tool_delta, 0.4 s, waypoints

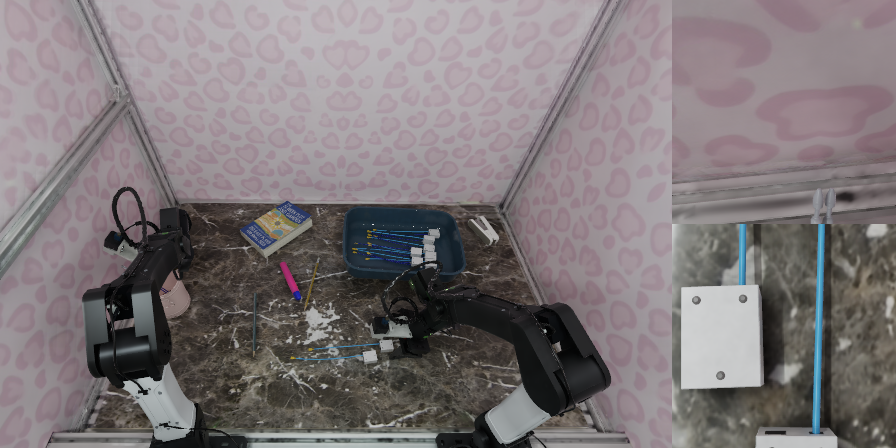R 161 863 365, -54 84 -6, -12 0 99, 55. L -479 745 491, -82 57 9, 11 1 99, 12. Camera 890, 2 75 66, 100 -3 0

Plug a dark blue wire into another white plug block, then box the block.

R496501504500498502499 L509502497500503498501
